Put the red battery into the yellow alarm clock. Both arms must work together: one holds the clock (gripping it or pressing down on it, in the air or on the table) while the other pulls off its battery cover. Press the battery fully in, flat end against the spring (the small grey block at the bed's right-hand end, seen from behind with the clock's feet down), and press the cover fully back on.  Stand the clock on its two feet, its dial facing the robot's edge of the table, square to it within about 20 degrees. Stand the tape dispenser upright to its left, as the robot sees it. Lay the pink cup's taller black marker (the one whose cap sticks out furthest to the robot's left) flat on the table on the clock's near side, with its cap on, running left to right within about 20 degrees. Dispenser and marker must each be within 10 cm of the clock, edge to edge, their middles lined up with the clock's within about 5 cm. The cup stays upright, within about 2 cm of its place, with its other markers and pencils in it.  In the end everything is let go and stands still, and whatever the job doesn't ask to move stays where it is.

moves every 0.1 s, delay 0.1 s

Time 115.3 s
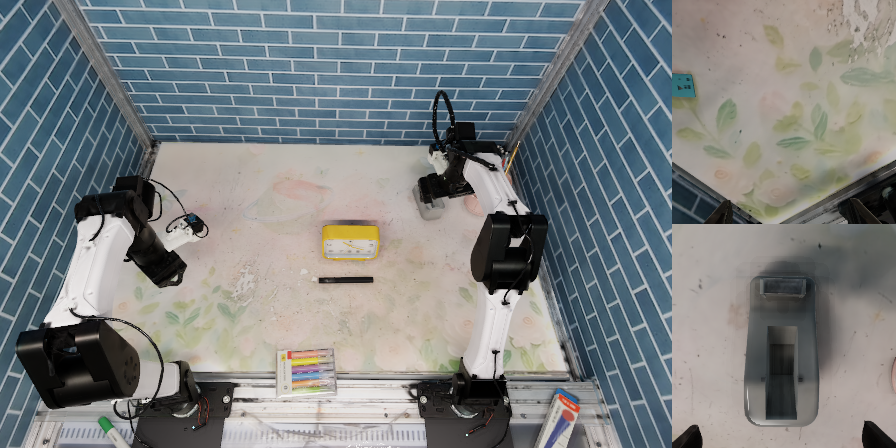C558 R578706402496596527598498520087 L415688335500600499576499435063

R495505509503503503500
R496502506502502502500
R496502505
R496501505
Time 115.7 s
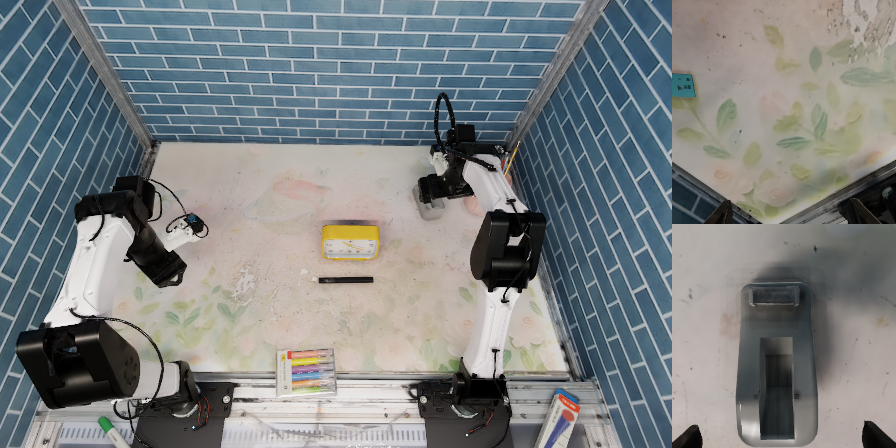C558 R577708403495596527598499519087 L415688335500600499576499435063

R496499505503501501500
R497498504503501501500
R497498503
R497499500
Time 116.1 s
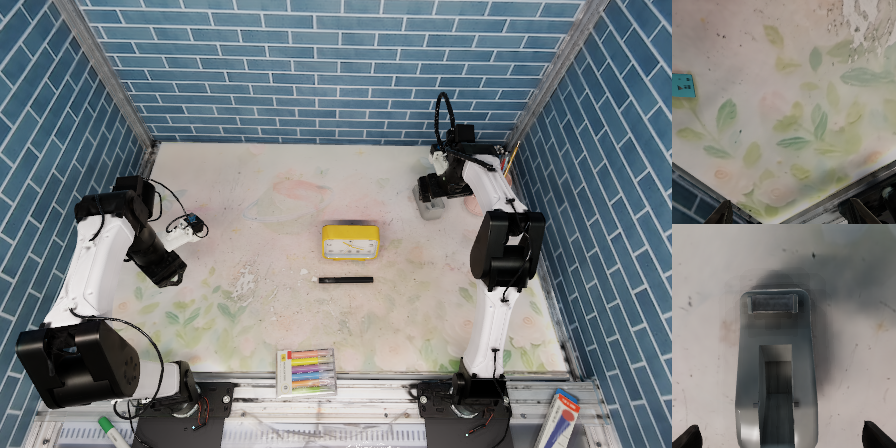C558 R577708405495595530598500518087 L415688335500600499576499435063

R498499499
R499499498
R500498498
R501498499
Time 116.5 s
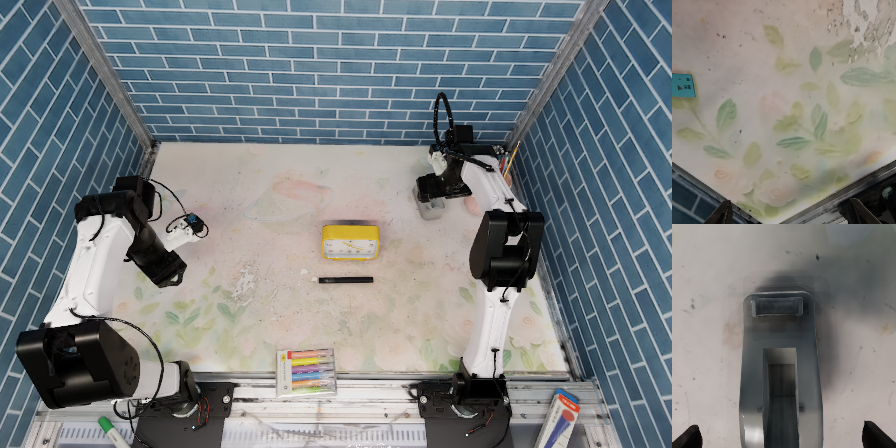C558 R577709404495596529598500518087 L415688335500600499576499435063

R500497500
R500496500
R501496500
R501496500
R500495500
R500495500
R499504503501499500500
R497512505501498500500
R497518506
R497522507
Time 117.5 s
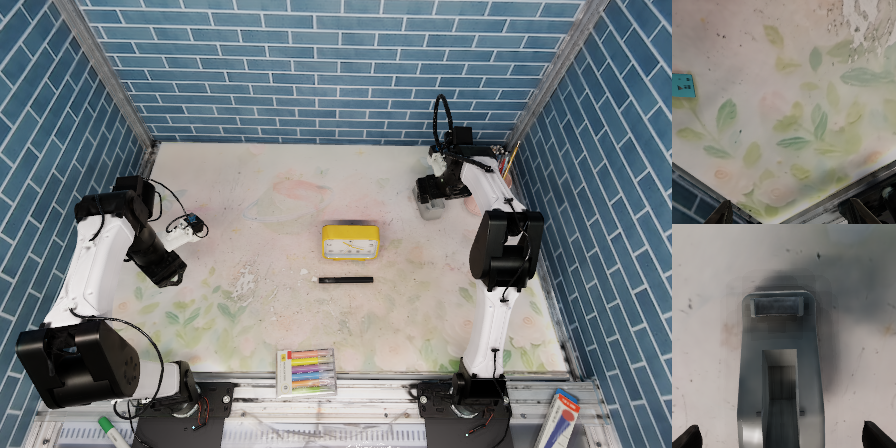C558 R576710405495595530598500518087 L415688335500600499576499435063

R497524507
R497523506
R497527504497499500494
R497529503496499500494
